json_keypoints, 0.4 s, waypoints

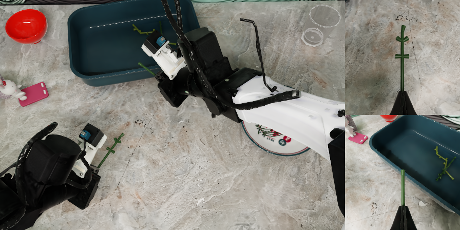R 401 33 125, 50 60 -62, 79 -62 3, 4. L 195 173 72, 48 -27 -84, -50 -87 0, 4. Camera 6 -7 716, 45 2 -89, 1 -100 -1
{"right": {"points": [340.5, -39.4, 200.0, 391.3, 40.1, 124.9, 409.9, 25.5, 125.7]}, "left": {"points": [138.0, 205.6, 172.7, 189.4, 162.6, 72.5, 201.2, 183.0, 72.5]}}

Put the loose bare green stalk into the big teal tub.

{"right": {"points": [482.4, -3.5, 178.9, 572.9, 42.9, 114.3, 580.5, 24.4, 114.7]}, "left": {"points": [136.3, 202.7, 172.5, 186.1, 158.4, 72.2, 197.1, 175.1, 72.3]}}
